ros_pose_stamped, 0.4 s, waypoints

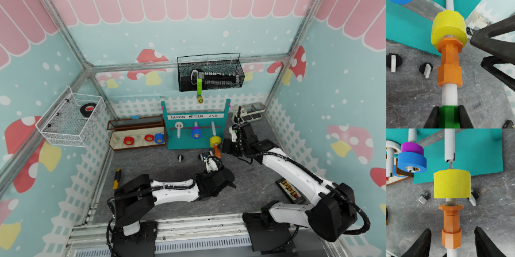R 310 -138 193, 51 41 -75, -4 -86 -50, 51. L 243 -107 147, 82 -34 -46, -5 -84 53, 21. Camera -96 34 852, 64 -3 -77, -7 -100 -1
right_pose: {position: {x: 0.3099, y: -0.1380, z: 0.1926}, orientation: {x: -0.931, y: 0.089, z: -0.253, w: 0.246}}
right_gripper: {position: 0.0513}
left_pose: {position: {x: 0.2429, y: -0.1073, z: 0.1471}, orientation: {x: 0.849, y: 0.108, z: 0.449, w: 0.258}}
left_gripper: {position: 0.0209}

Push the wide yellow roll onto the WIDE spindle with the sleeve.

right_pose: {position: {x: 0.3141, y: -0.1343, z: 0.1886}, orientation: {x: -0.932, y: 0.088, z: -0.252, w: 0.247}}
right_gripper: {position: 0.0517}
left_pose: {position: {x: 0.2428, y: -0.1093, z: 0.1491}, orientation: {x: 0.847, y: 0.111, z: 0.451, w: 0.259}}
left_gripper: {position: 0.0000}
